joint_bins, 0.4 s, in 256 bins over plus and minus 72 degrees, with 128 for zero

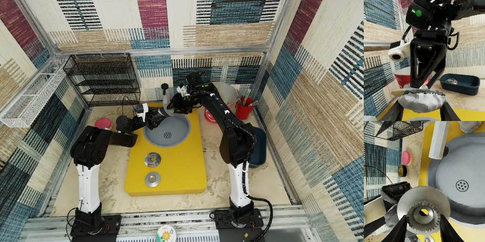R joints 20 118 119 -55 -37 30, 446 -36 243, 23 73 -65, 12 -68 -72, 42. L joints -19 124 66 87 55 -14, 429 11 237, 21 -94 27, -95 -26 -15, 45. Camera -147 -75 853, 64 -1 -77, -4 -100 -2

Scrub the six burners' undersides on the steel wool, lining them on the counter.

134 127 136 122 131 133 76 128 128 128 128 128 128 112
